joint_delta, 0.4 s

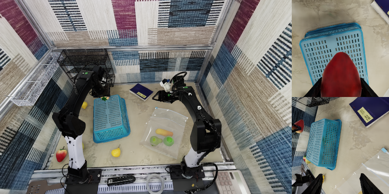R joints 6 96 84 -46 -43 8, 394 -155 219, 32 71 -63, 29 -70 -65, 60. L joints -14 122 133 -86 -2 -15, 441 197 214, 24 -4 -97, 1 -100 4, 56. Camera -110 -75 883, 62 -1 -79, -4 -100 -2

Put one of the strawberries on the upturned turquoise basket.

R500500500500500500501 L479552500544482486495
